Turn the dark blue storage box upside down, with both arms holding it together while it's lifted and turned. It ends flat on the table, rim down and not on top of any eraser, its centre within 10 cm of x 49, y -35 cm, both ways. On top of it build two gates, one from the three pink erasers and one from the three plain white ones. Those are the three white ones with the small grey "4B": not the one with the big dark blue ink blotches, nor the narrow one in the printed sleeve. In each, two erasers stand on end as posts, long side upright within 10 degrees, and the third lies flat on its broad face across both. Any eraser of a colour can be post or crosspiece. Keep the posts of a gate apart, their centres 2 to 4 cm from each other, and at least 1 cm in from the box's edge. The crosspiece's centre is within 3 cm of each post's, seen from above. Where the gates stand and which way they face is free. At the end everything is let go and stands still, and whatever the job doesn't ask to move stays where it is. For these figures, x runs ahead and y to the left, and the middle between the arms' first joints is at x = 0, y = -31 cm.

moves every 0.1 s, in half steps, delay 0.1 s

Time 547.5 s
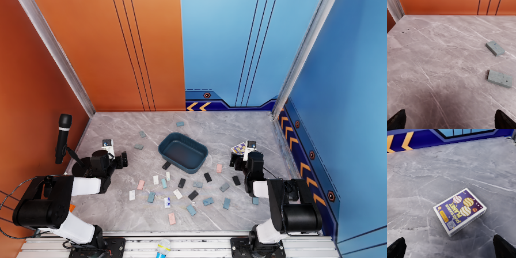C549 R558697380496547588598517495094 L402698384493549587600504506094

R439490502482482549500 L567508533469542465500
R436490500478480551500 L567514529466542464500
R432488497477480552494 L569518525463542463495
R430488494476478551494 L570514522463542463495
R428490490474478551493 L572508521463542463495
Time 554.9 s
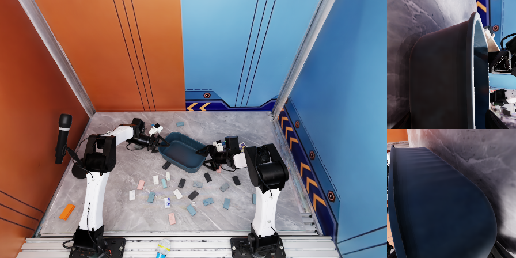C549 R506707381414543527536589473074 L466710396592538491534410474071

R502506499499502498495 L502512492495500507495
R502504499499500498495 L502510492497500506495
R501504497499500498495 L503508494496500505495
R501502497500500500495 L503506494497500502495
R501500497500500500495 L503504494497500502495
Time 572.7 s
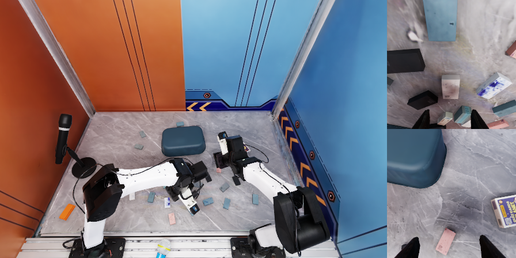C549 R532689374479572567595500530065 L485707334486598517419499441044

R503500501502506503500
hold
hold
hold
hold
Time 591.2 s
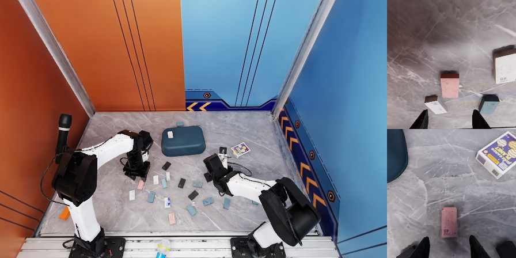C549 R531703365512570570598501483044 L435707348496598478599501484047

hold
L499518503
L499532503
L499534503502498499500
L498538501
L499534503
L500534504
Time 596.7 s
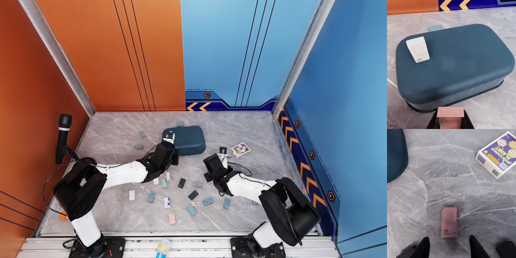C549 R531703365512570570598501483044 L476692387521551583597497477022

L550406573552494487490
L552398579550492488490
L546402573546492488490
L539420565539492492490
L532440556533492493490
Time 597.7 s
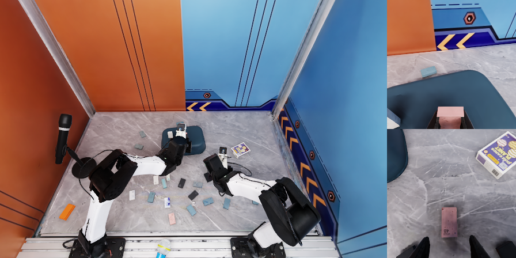C549 R531703365512570570598501483044 L487689405517529594598502482021

L515454526518496495490
L513454523518496495490
L512458521518496495490
L510460522518496495490
L510458522515496494490
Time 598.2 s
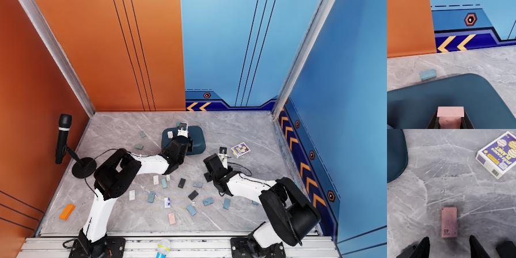C549 R531703365512570570598501483044 L488690408515528595599504483021

L510452517515498494490
L510448513517498493490
L509450511515498494490
L506450510514498492490
L507450512514498492490
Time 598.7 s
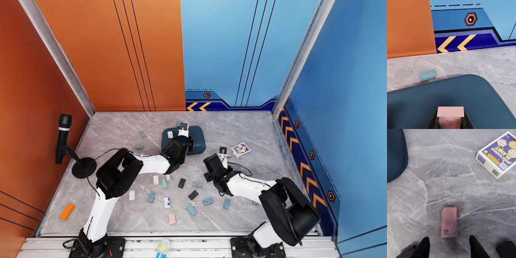C549 R531703365512570570598501483044 L489690408515527595599504484021

L506456510512498493490
L504466507510500494490
L501480502505500497490
L500490500
L501496497
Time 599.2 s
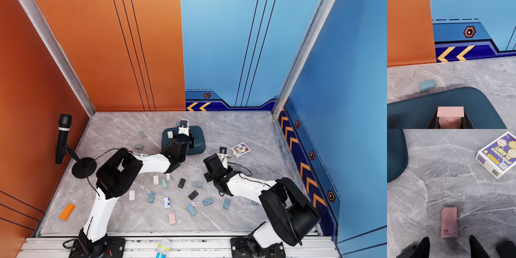C549 R531703365512570570598501483044 L489685410515521597599502485021

L499496498
L499496498
L499496498
L499496498
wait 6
L503502501
L503510505
L504520507500502500490
L507528508
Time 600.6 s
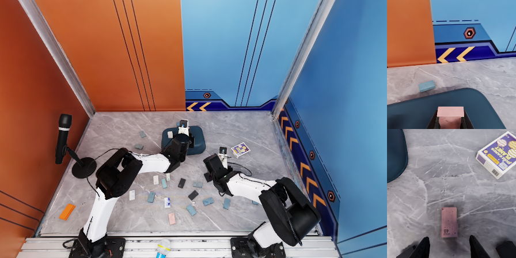C549 R531703365512570570598501483044 L489684410515521597599502485022

L508528507
L510534506
L509542508
L508546507
L508550507
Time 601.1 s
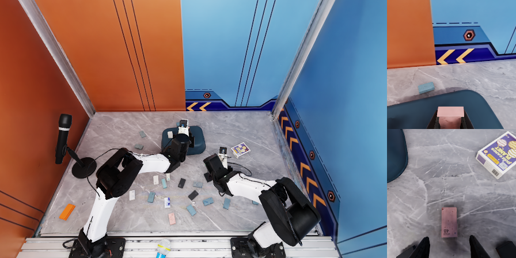C549 R531703365512570570598501483044 L490685410515520597599501485022

L508548507
L507546505
L507546505
L507542505
L507540505
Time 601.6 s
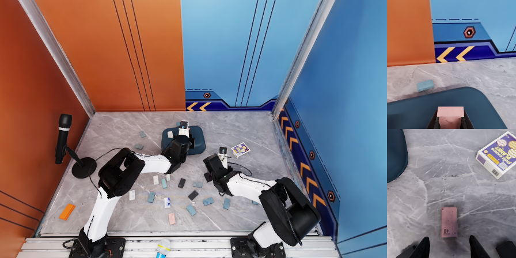C549 R531703365512570570598501483044 L490687410515519597599501485022

L506538503
L506538503
L506538503
L506538503498504504490
L506532503498504504490
L504516502
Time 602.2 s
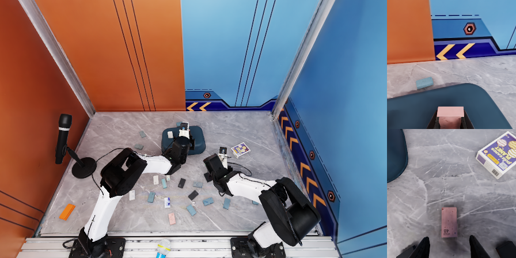C549 R531703365512570570598501483044 L490692410515521597599502484022

L502500503
L502498503
hold
hold
hold
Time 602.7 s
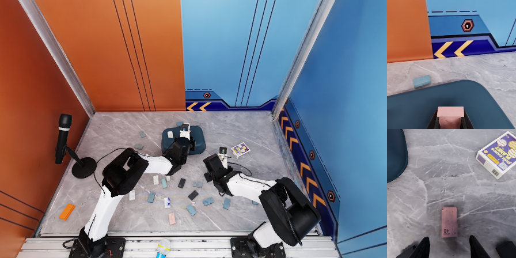C549 R531703365512570570598501483044 L491692411517521596598502483022

hold
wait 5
L500500500500500500531
L500500500500500500531
L500500500500500500520
hold
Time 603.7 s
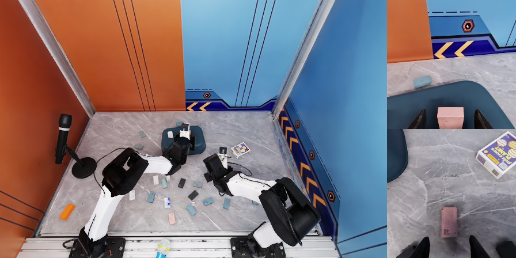C549 R531703365512570570598501483044 L491691411516520597599502483051

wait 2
L499492494
L497484490
L495468480
L495452471
L493448451490500499500
L491446439482500496500
L490464421469500494500
L487490408459498496500
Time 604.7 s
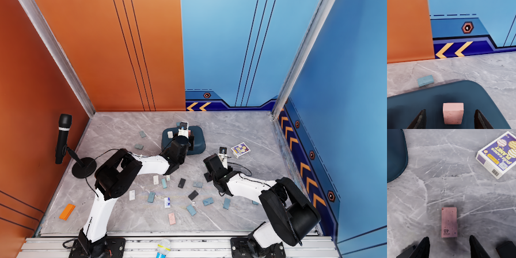C549 R531703365512571570598501483044 L490684405517525595598500482051

L480520399451498498500
L476538392444496499500
L476540413454496501500
L477540410454496501500
L474542405452494500500
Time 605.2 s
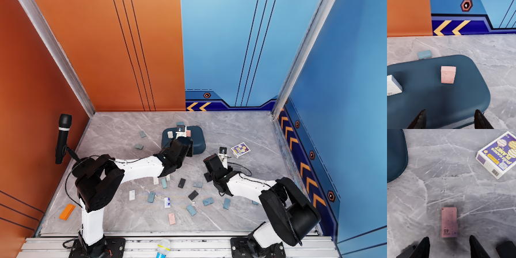C549 R531703365512571570598501483044 L488686391517547587598494484051

L473538407456496500500
L473532400456494500500
L470532395454494501500
L471532399457494501500
L468532394454492501500
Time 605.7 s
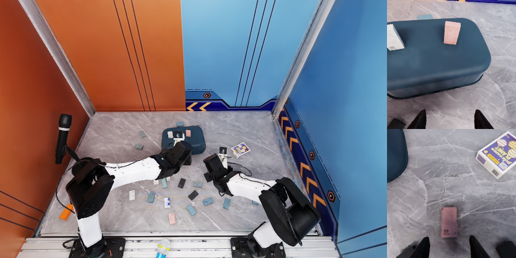C549 R531703365512571570598501483044 L486692377517566573599489487051

L465534389453492502500
L463532394455492502500
L465530389455490505494
L463530385453490506494
L464526392457490506500
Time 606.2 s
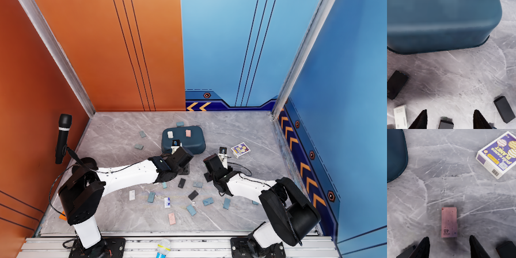C549 R531703365512571570598501483044 L484698361515582556599486494046

L463520390456488504500
L461518386455488505500
L461518394457488506500
L458520388454488508500
L457520384452488509500
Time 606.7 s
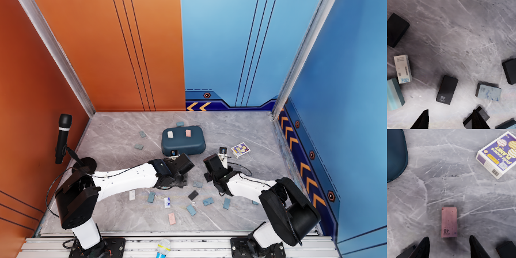C549 R531703365512571570598501483044 L482702345514592536599485501046

L458516393458488510500
L458514388454488512500
L455514388452486513500
L456510401457488513500
L457508407459488512500
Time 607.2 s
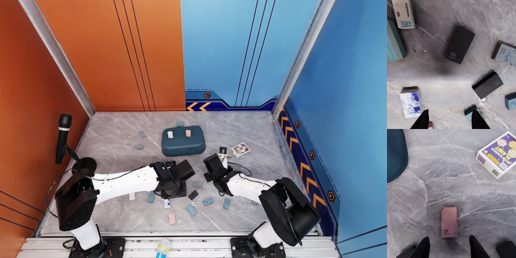C549 R531703365512571570598501483044 L480705329511599513599488509046

L458506413461488513500
L460506417464488513500
L459506424467490514500
L461504439474492515500
L461506446476492514500
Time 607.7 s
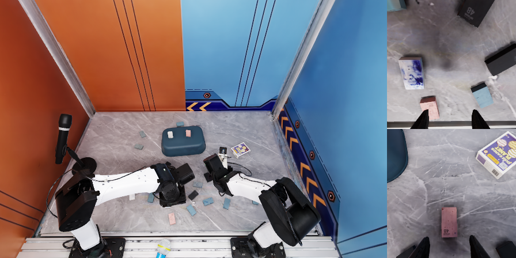C549 R531703365512571570598501483044 L480706320511599498598489516046

L462506448474490515500
L462506448474490515500
L459508447473490518500
L460508454478492517500
L461510455478492517500
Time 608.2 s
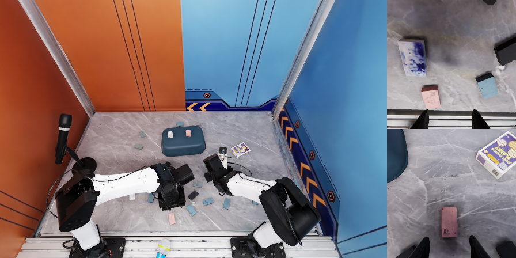C549 R531703365512571570598501483044 L479706316511599489598491519046

L461508455478492517500
L461508460479492516500
L461506464482494517500
L462506469487494517500
L461506472487494517500
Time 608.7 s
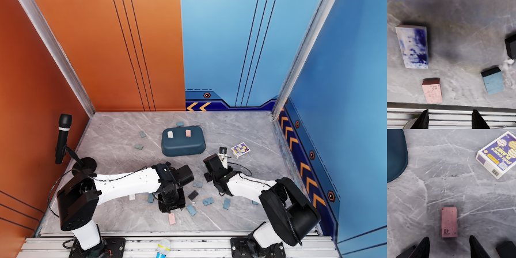C549 R531703365512571570598501483044 L479707314511598484597492521046

L462506473488494516500
L462506473489496518500
L464506477490496515500
L471502482493498513500
L481500488495498507500
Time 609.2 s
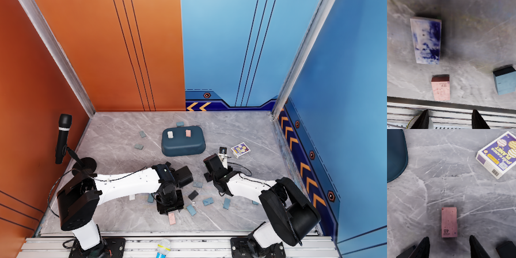C549 R531703365512571570598501483043 L475708311506598480597499523046

L492498493
hold
hold
L503498501
L504498502
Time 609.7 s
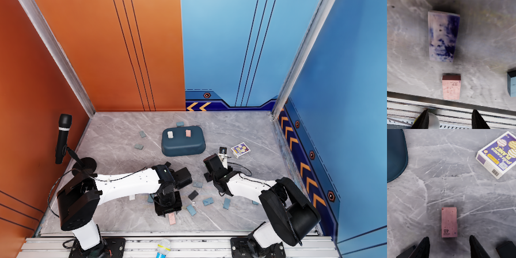C549 R531703365512571570598501483043 L474708310504598479597501524046

L503514501
L503528501
L504528502
L509528504
L513530507
L510532506
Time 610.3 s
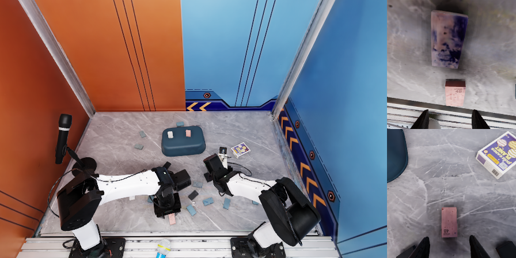C549 R531703365512571570598501483043 L473711309504598479597501524046

L509528504
L510524506
L510524506
L509526504
L506524503
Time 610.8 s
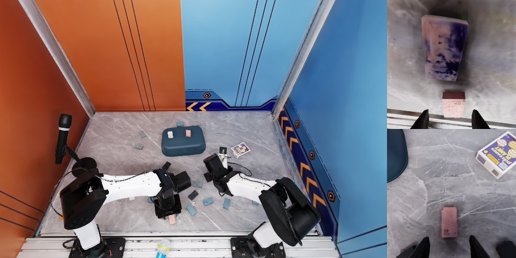C549 R531703365512571570598501483043 L473715309504598479597501524046

L506522503
L507518505
L506516503
L506514503
L506512503
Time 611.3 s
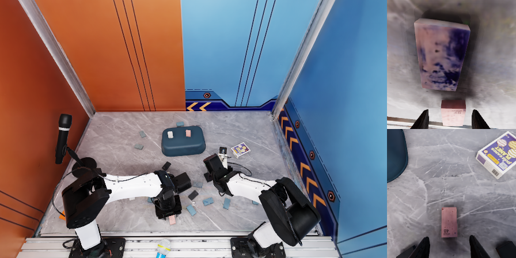C549 R531703365512571570598501483043 L473717310505598480597500524046

L506510503
L505510502
L505508502
L504504502
hold
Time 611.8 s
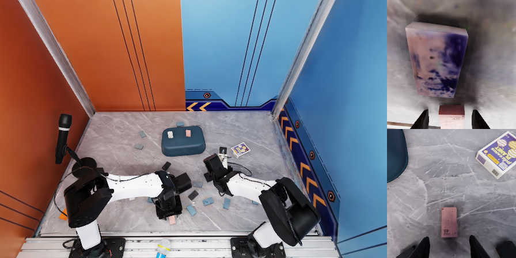C549 R531703365512571570598501483043 L474718310505598480597500524046

hold
hold
hold
L500500500500500500467
L500500500500500500467
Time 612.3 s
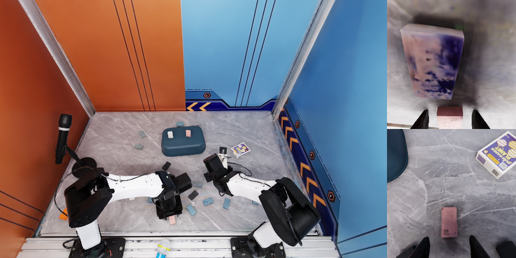C549 R531703365512571570598501483043 L474718310505598480597500524030

L500500500500500500483
L500500500500500500491
L500500500500500500491
L500500500500500500491
L500482500
L500466500
L504450516515504498490
L510436534530510492490
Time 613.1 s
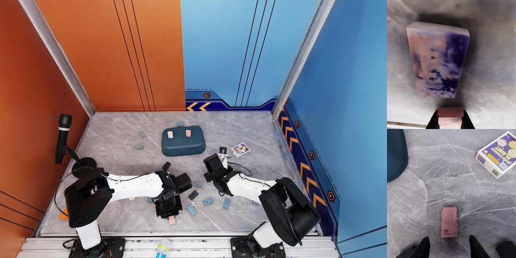C549 R531703365512571570598501483043 L474717310504598479597501524023

L515428558546512488490
L516426573556512485490
L519434590560512484490
L524440604563512485490
L519454583549510489490
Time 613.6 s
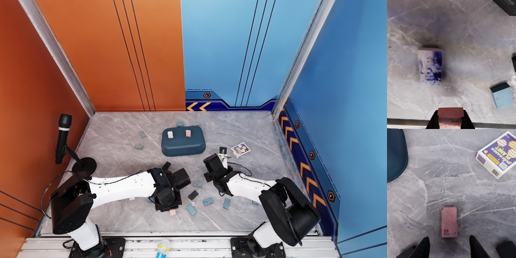C549 R531703365512571570598501483043 L476708320510599504598490517023

L520456588549508489490
L519452599552508487490
L518452589548506487490
L519450595552506487490
L519450599555506487490
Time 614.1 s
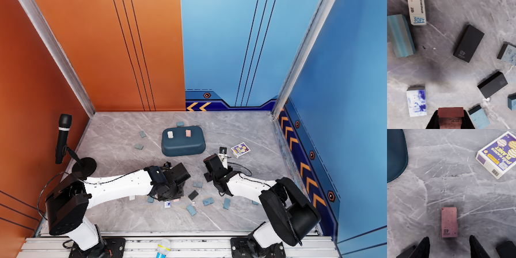C549 R531703365512571570598501483043 L478705333515596525598482510023

L516454590549506489490
L518448598553504488490
L521444603557506486490
L520446592551504489490
L519442599553504488490
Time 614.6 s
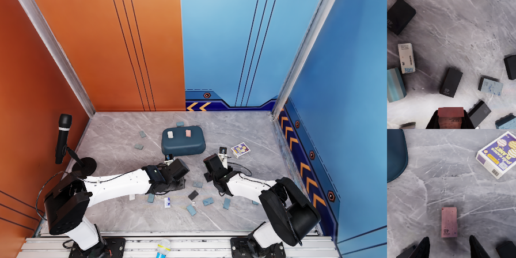C549 R531703365512571570598501483043 L480702347520587546597476502023

L523438606558504488490
L518446593551502489490
L518448598555502492490
L522446600557502491490
L518448589551502492490
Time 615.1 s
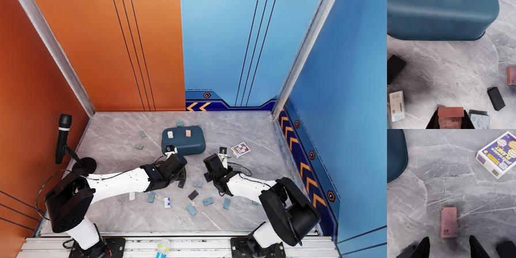C549 R531703365512571570598501483043 L484697362526572564596472493023

L518442593555500492490
L519432599560500492490
L518438584552498491490
L514434589555498492490
L515424592562496492490
